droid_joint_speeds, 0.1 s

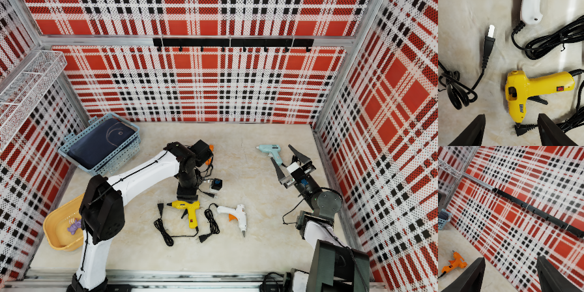R joints -16 73 22 79 -48 -12, 333 -270 307, 77 55 32, 35 -78 52, 57. L joints -41 121 105 -71 1 52, 316 25 95, 4 -4 -100, -100 6 -4, 57. Camera -116 -71 894, 64 -1 -77, 0 -100 1

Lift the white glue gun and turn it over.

[0.00, 0.00, 0.00, 0.00, 0.00, 0.00, 0.34, -0.13, 0.18, 0.21, 0.04, 0.09, -0.01, 0.34]
